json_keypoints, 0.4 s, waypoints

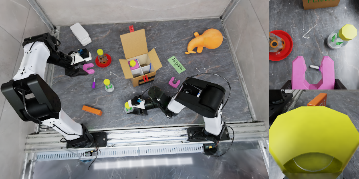R 152 86 22, -8 93 -35, 100 8 -1, 50. L 340 295 146, 6 -57 -82, -99 -15 3, 54. Camera -21 53 804, 34 0 -94, -5 -100 -2
{"right": {"points": [160.8, -26.2, 64.6, 116.7, 82.8, 22.5, 186.4, 88.5, 22.1]}, "left": {"points": [333.3, 363.1, 245.2, 303.8, 289.9, 147.6, 376.5, 300.7, 145.3]}}

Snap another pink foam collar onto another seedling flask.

{"right": {"points": [160.7, -26.1, 64.4, 138.1, 84.7, 22.3, 164.8, 86.9, 22.1]}, "left": {"points": [170.6, 288.6, 268.6, 162.0, 217.1, 171.2, 194.7, 221.2, 170.9]}}
